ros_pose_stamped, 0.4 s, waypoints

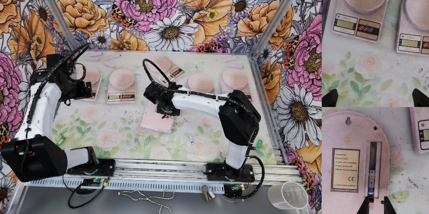R 268 -37 89, 40 -10 -91, -15 -99 4, 19. L 266 362 194, 40 8 -91, 21 -98 0, 93. Camera -167 -12 842, 51 2 -86, 4 -100 0
right_pose: {position: {x: 0.2680, y: -0.0368, z: 0.0886}, orientation: {x: 0.975, y: -0.067, z: 0.210, w: 0.036}}
right_gripper: {position: 0.0187}
left_pose: {position: {x: 0.2658, y: 0.3620, z: 0.1940}, orientation: {x: -0.973, y: -0.102, z: -0.207, w: 0.020}}
left_gripper: {position: 0.0929}

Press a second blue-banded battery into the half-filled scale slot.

right_pose: {position: {x: 0.2143, y: -0.0855, z: 0.0976}, orientation: {x: 0.991, y: 0.010, z: 0.135, w: 0.016}}
right_gripper: {position: 0.0227}
left_pose: {position: {x: 0.2660, y: 0.3620, z: 0.1939}, orientation: {x: -0.973, y: -0.102, z: -0.207, w: 0.020}}
left_gripper: {position: 0.0930}
